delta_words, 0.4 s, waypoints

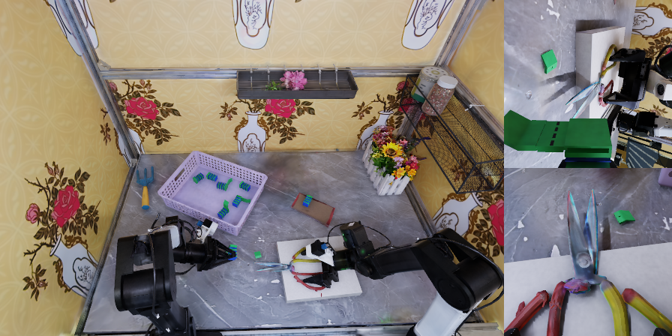R 167 870 367, -87 49 4, 5 0 100, 84. L -70 816 377, 90 41 11, 41 -91 6, 22. Camera 910, 0 74 67, 100 0 0

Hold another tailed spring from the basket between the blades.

R right 0 tipaway 0 open 1 L right 25 down 29 near 39 tipaway 3 ccw 6 tipright 17 close 5
